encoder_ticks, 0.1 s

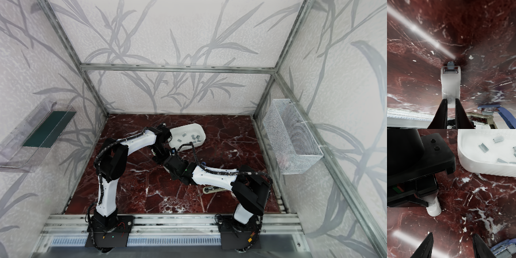R joints 59 94 57 -20 22 27, 255 1 97, 58 23 -78, 41 -91 4, 47. L joints -30 120 89 -64 21 -74, 290 66 46, -26 -26 -93, 70 -71 0, 11. Camera -130 -64 901, 63 -2 -78, -1 -100 3
2720,3115,2694,1816,2304,2354,47,1711,3419,3055,1324,2284,1204,11

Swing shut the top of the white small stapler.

2681,3122,2796,1630,2314,2490,48,1709,3424,3029,1337,2283,1201,10
